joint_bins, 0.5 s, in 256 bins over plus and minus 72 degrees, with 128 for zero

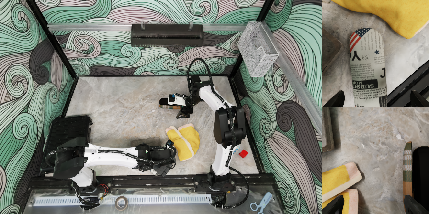R joints 12 110 87 -60 -32 -74, 363 -137 120, 2 55 -83, 100 -4 0, 79. L joints -80 95 61 -38 -12 -38, 92 -42 73, 26 -27 -93, -66 -75 3, 81. Camera -162 -30 933, 56 -1 -83, -2 -100 1

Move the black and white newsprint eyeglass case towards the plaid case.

128 128 128 128 128 128 220 128 128 128 128 128 128 220
